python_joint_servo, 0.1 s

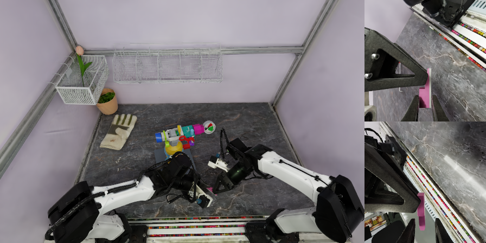R joints 31 79 51 -58 -48 1, 131 -79 143, -35 66 -66, 37 -56 -75, 28. L joints -55 76 39 -1 26 75, 143 -38 145, 1 -83 -56, -60 44 -66, 15. Camera -110 67 878, 63 -2 -77, -2 -100 0
right.servo_j([0.549, 1.381, 0.895, -1.019, -0.830, 0.013])
right.gripper.move(0.028)
left.servo_j([-0.961, 1.333, 0.672, -0.014, 0.456, 1.305])
left.gripper.move(0.015)

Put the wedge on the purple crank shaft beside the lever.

right.servo_j([0.551, 1.373, 0.896, -1.008, -0.835, 0.013])
left.gripper.move(0.000)
